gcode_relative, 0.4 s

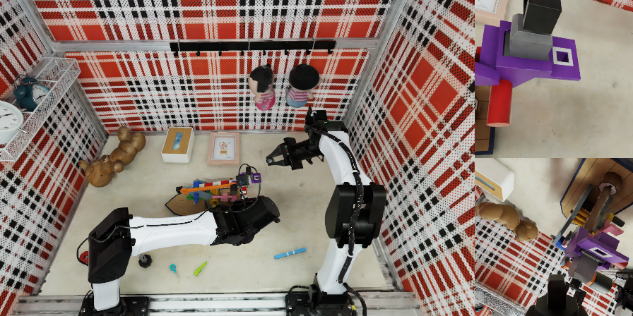R 391 -178 235, 15 78 -60, -84 -22 -50, 21. L 279 -120 174, 81 -22 -54, -5 -95 32, 43. Camera -133 -64 879, 64 0 -77, -1 -100 -1

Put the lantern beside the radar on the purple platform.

T1 G91 G1 X-9.3 Y15.0 Z-1.4 A7.4 B8.9 C-1.6 S0.0
T2 G91 G1 X0.0 Y0.0 Z0.0 A0.0 B0.0 C0.0 S42.4
